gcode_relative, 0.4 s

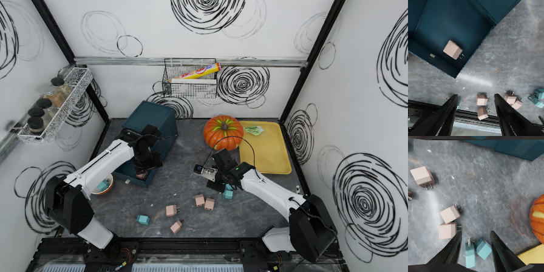R 255 -87 120, 29 42 -86, 94 -28 18, 49. L 294 169 159, 14 -2 -99, 33 -94 6, 62. Camera -122 -52 887, 64 -1 -77, -1 -100 1

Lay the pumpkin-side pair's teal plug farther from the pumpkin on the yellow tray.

T1 G91 G1 X-9.1 Y-44.5 Z-2.7 A-2.0 B-0.6 C0.0 S48.5
T2 G91 G1 X1.9 Y-34.3 Z-3.2 A-1.8 B-0.2 C7.8 S63.0
